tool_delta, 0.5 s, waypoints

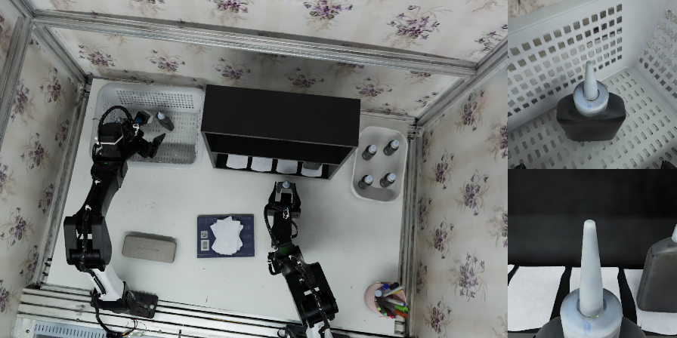R 111 1395 266, 10 16 98, 99 -3 -10, 53. L -308 1385 449, 47 57 67, 82 0 -57, 78. Camera 1481, 1 97 23, 100 -1 0

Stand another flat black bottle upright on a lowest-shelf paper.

R509501502499504503496 L500500500500500500501
